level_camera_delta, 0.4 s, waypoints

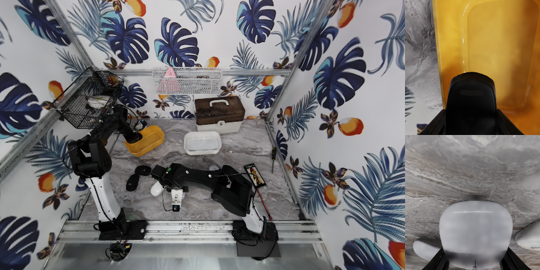R -119 745 247, 0 98 18, -100 0 0, 55. L -441 696 546, -5 95 29, 63 26 -74, 57. Camera 796, 0 78 63, 100 0 0

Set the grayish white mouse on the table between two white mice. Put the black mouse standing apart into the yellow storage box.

R500528500500500500467 L488547502502501500460
